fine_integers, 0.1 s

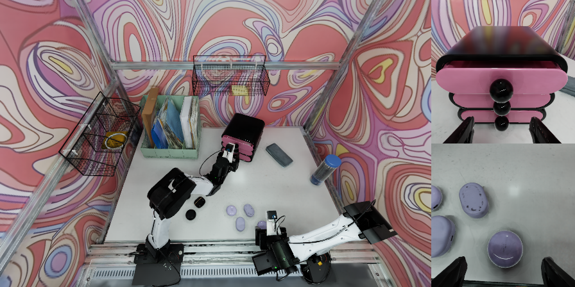R 77 -149 65, 69 2 -72, 3 -100 -1, 72. L 421 -25 148, 89 -42 -17, -43 -90 1, 54. Camera -127 67 881, 64 -1 -77, -1 -100 0
7736,-14914,6522,-28978,-416,-11702,7229,42106,-2542,14828,21480,-4763,18113,5415

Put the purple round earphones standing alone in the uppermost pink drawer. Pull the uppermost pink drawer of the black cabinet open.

7738,-14961,6483,-29044,-512,-11658,7364,42109,-2657,15048,21456,-4790,18191,5354
